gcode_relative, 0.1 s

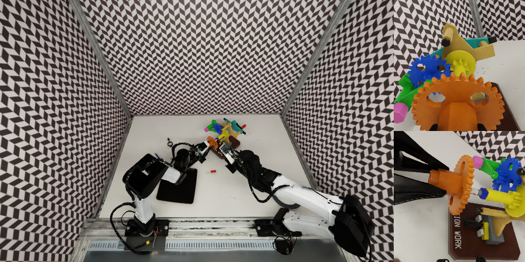R 295 -78 183, 79 44 -43, 60 -71 37, 21. L 364 6 155, 67 -74 -1, -71 -64 -29, 29. Camera -120 56 881, 63 1 -78, 0 -100 -2

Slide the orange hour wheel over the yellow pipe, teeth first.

T2 G91 G1 X0.0 Y-0.3 Z-0.3 A0.0 B0.0 C0.0 S0.0
